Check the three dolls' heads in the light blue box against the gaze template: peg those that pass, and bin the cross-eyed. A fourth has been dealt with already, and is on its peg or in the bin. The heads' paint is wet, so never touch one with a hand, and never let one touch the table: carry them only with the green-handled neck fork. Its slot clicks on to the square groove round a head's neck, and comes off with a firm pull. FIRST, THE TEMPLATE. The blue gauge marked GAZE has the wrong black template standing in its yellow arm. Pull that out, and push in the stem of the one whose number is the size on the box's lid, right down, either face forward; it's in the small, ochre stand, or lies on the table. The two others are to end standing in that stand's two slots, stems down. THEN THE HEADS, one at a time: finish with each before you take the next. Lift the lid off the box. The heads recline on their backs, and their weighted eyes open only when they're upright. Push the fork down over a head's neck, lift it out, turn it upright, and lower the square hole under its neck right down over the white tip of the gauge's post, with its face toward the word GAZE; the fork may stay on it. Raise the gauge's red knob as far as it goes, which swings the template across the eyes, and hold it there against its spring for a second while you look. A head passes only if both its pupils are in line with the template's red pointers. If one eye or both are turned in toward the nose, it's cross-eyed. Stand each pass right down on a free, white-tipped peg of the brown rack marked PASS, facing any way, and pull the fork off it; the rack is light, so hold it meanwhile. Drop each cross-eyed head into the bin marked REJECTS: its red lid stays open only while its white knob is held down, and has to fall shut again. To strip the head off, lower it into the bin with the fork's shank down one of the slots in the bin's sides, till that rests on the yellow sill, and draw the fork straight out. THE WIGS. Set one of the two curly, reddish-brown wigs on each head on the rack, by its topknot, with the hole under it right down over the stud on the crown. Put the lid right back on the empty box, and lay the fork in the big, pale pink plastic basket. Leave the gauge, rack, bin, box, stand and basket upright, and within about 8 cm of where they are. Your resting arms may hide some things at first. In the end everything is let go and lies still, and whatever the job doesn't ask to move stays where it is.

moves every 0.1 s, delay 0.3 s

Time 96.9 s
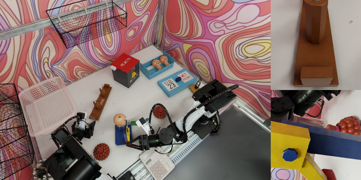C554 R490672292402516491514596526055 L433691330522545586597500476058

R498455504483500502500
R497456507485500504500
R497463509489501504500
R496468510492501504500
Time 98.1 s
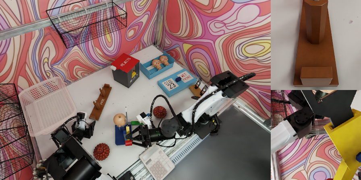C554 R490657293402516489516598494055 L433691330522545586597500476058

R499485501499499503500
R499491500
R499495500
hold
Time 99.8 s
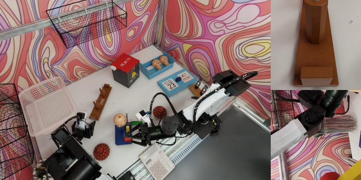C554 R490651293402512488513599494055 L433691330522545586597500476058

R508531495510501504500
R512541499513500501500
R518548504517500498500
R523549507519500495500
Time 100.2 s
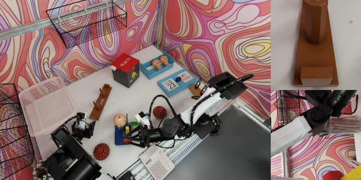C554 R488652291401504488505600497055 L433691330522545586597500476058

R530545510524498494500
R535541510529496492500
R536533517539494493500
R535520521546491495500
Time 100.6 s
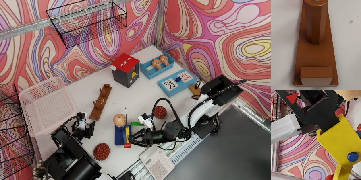C554 R493660293401504489502599511055 L433691330522545586597500476058

R527513526552490497500
R519516529555491497500
R511524526557492496500
R507529521557492495500
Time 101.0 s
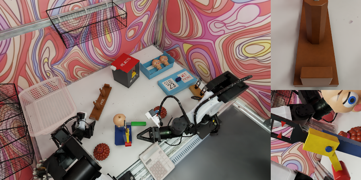C554 R502662300401506488500590543055 L433691330522545586597500476058

R502531518556492495500
R499529517555493497500
R495529515551494498500
R492530513547495499500
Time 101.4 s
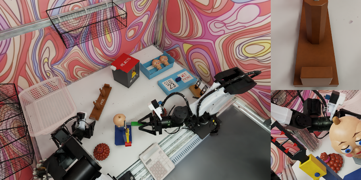C554 R502658312401504490494553584055 L433691330522545586597500476058

R492534509536496498500
R492533506525497499500
R496536501513497498500
R499540499504498496500
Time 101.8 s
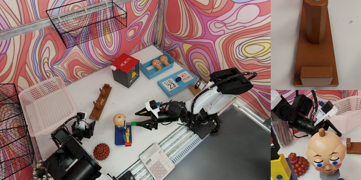C554 R499662319400505492493514599055 L433691330522545586597500476058

R503541497500498493500
R506542496499498490500
R507532496499498491500
R507527496499498492500
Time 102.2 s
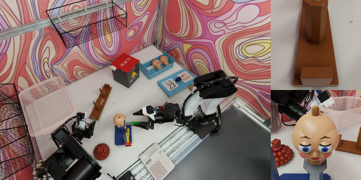C554 R496671322400507493493499600055 L433691330522545586597500476058

R507523496499498493500
R508523496499498492500
R508524496499498492500
R508524497499498492500
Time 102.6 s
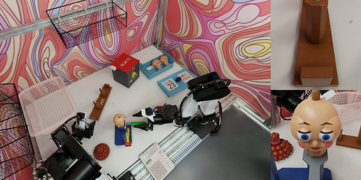C554 R496674322401508493493499600055 L433691330522545586597500476058

R508523497499498492500
R506518497499498494500
R503509497499499496500
R501506498499499497500
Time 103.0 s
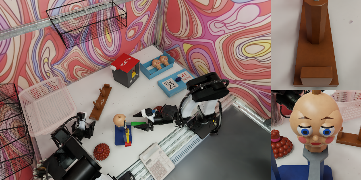C554 R497678322401512493492499600055 L433691330522545586597500476058

R501504500
R501503500
hold
hold
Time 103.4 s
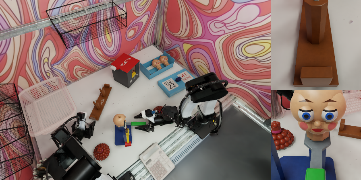C554 R497680321401515492491500600055 L433691330522545586597500476058

hold
hold
R500498500
R500498500
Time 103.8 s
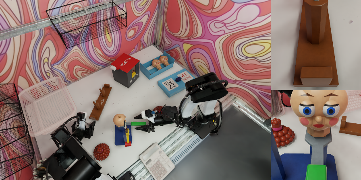C554 R498681321402516491491500600055 L433691330522545586597500476058

R500498500
R500498501
R500498501
R500498500 L498500505501499501500
R500498498 L496501510502498502500
R500498497 L497505517502498502500
R500498497 L500509522
R500498497500501501460 L502510523
R499497498500501501460 L501508522501498500500
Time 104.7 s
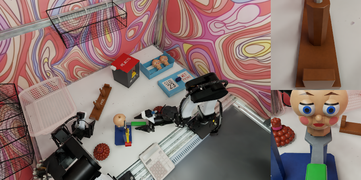C554 R498681321402516491491500600055 L433691332521545587597501476058

R499498500500501501464 L499504516501499501500
R499498499500500501480 L499503512500499500500
R499498499500500501481 L498501507
R499498499500500501481 L498500505
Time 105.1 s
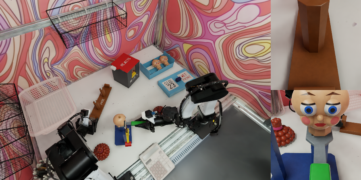C554 R498681321402516492492500600020 L435695337523545586597500475058

R499498499 L498501503
R499498499 L498501503
R499494499 L498500503
R498491499500500503490 L498501503
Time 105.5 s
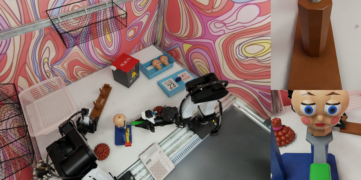C554 R498681321402516492492500600020 L436696339523545586597499475058

R499483499499500505490 L498500502
R499474499499500508490 L498500502
R499469499499500510490
R499467499499500510490
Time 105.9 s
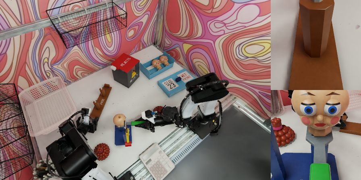C554 R498681321402516492492500600020 L435696339522545586597499476058

R499475499499500508490
R499481500499500507490
R499489501499500504490
R499491501500500504490
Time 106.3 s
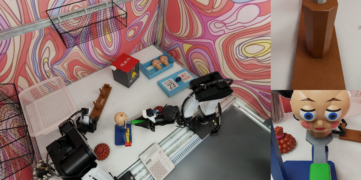C554 R498675320401511492492500600020 L435696340522545587597500476058

R499491501500500504490
R499491501500500504490
R499491501500500504490
R499492501500500503490
R500494501
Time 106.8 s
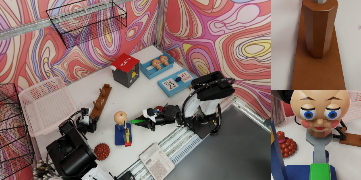C554 R498674320401510492492500600019 L435696340522545587597500476058

R500496500
R500497500
R500497500
hold
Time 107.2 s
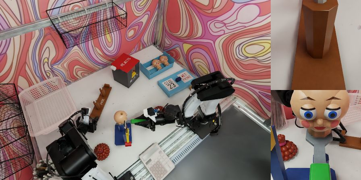C554 R498672320401508492492501600019 L435696340522545587597500476058

hold
hold
R500502501
R500502501
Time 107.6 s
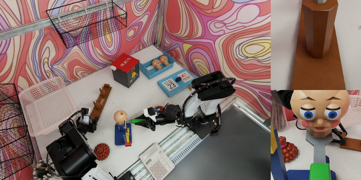C554 R498671320401506491491501600019 L435696340522545587597500476058

R500502501
R500502500
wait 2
R500507500500499496490 L500500499500500500460
R500511499501498492490 L501500499500500500460
R497511505501497489490 L500500499500500500460
R493508510501496488490 L500500499500500500464
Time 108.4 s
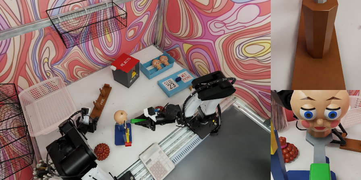C554 R498671320401506491491500600019 L435696340522545587597500476039

R481504524500498487490 L500500499500500500464
R472502532499499486490 L500500499500500500464
R460501542499502484490
R453501546499504483490
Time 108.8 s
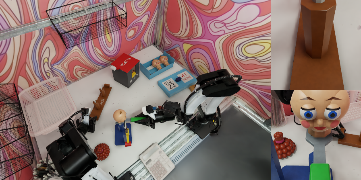C554 R497671324401513490490500600020 L435696340522545587597500476036

R445500545500505485490
R440506543500506485490
R441515535500505487490
R444517529500505491490
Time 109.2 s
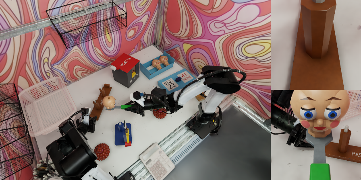C554 R482663340402519497497501600020 L435696340522545587597500476036

R461524518500503495490
R474528510500502498490
R488530505499501497490
R493524503499501498490
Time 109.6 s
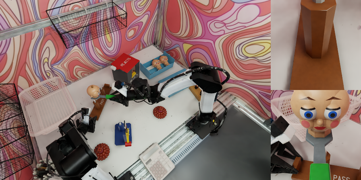C554 R460662352403523504504500600020 L435696340522545587597500476036

R494510503
R495502503
R495501503
R495503502
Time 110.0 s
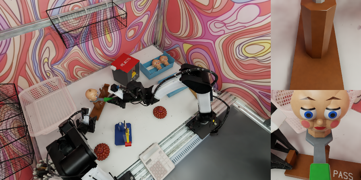C554 R459670353404529504504501600020 L435696340522545587597500476036

R495504502
R495504502
R496503502
R497500502
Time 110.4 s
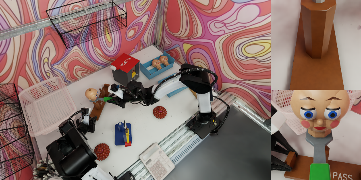C554 R459670353404527504504501600020 L435696340522545587597500476036

R498497501
R498496501
R499498500
hold
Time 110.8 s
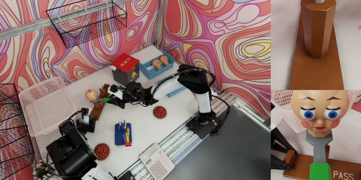C554 R458672353404528504504501600020 L435696340522545587597500476036

hold
R501502500
R501502500
R501502500
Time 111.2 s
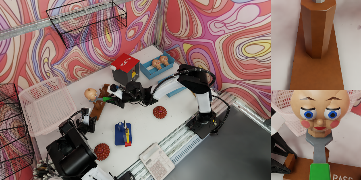C554 R458670353404526504504501600020 L435696340522545587597500476036

R501502500
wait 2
R501502500
R500503500
R500504501
R500507502
R500509503
R501509503
R501507502
R501504501
R502502500
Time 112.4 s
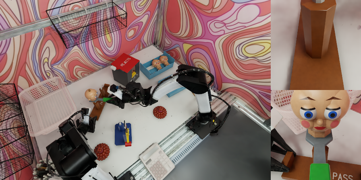C554 R457672354404527504505501600020 L435696340522545587597500476036

R502503499
R502503499
R502503499
R502504499
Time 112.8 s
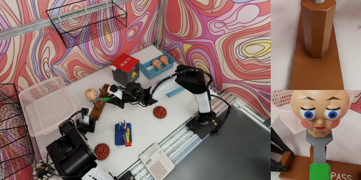C554 R457673354404527505505501600020 L435696340522545587597500476036

R502504499
R502503499
R501502499
hold
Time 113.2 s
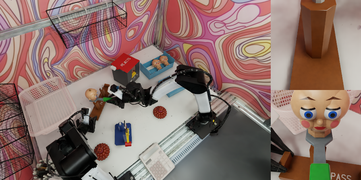C554 R457673354404526505505501600020 L435696340522545587597500476036

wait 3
R499499499
R499498498
R499497498
R499497498
R499497498
R499497498
R499497498
R499498498
R499497499
R499498500
R499498500
R499497500
R499498500
R499497501
R499497501
R499496500
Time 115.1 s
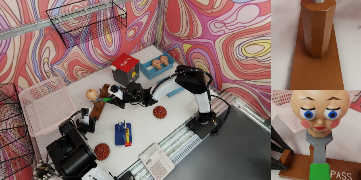C554 R458674354404527505505501600020 L435696340522545587597500476036

R499497500
R499497500
R500498500
hold
